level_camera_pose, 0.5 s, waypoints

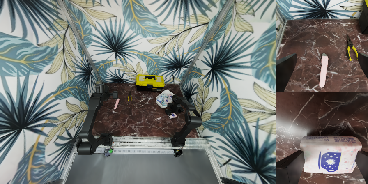R 387 864 358, 4 98 -17, 97 0 25, 66. L -255 605 454, 3 64 76, 100 -2 -3, 86. Camera 891, 1 79 61, 100 -1 0
R597716339504598483597500525066 L436651363503564576600498497086

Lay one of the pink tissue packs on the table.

R597717339504598482597501525085 L436651363503564577600498498086
